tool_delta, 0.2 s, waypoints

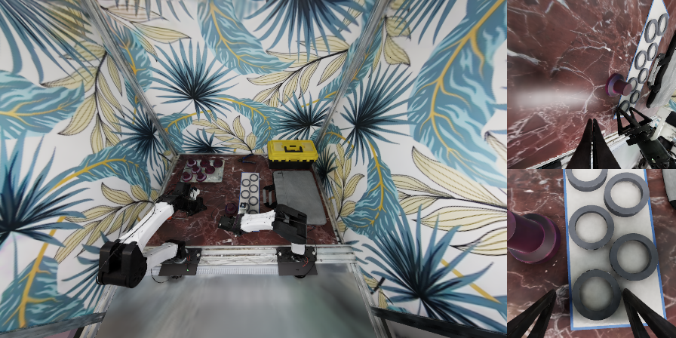R -53 865 279, 2 88 48, 100 3 -9, 89. L -266 789 329, 45 86 23, 84 -49 22, 0. Camera 888, 1 79 62, 100 -2 0

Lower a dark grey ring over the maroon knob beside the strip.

R496511506497498497499 L500500500
